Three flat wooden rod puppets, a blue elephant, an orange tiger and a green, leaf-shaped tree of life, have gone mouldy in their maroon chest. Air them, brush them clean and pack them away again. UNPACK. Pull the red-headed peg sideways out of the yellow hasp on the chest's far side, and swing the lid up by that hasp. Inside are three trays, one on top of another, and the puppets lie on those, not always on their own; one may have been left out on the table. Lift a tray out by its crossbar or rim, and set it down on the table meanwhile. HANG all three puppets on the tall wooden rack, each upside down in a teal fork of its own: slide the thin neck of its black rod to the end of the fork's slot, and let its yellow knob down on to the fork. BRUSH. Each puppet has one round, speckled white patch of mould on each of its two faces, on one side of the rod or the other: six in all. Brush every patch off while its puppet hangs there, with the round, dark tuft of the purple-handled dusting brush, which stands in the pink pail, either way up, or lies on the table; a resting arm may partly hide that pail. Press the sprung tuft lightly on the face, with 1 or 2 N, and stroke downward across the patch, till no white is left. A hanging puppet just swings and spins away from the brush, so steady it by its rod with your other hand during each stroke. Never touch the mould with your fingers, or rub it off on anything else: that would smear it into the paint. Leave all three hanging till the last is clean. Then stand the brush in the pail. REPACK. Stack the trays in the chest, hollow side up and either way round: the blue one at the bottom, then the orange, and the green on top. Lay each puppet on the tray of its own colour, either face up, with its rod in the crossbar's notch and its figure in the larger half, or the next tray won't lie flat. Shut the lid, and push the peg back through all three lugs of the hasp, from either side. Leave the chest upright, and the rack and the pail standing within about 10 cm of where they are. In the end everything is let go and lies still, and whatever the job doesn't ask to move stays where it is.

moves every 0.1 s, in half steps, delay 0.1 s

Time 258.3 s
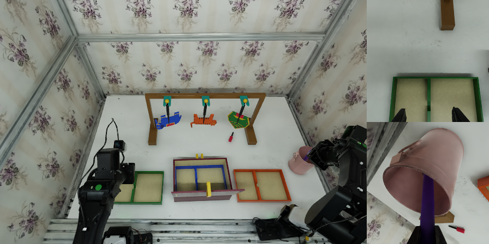C552 R633686357499589546431533435019 L449682337498578562600500504046

R500500500499500502536
R498500499499500502508
hold
hold
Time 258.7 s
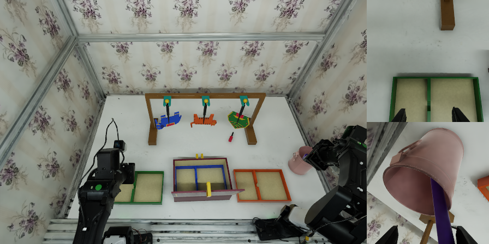C552 R633686357499589546431533435060 L449682337498578562600500504046

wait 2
R501468492
R500434485
R498404480
R493396475501498498500
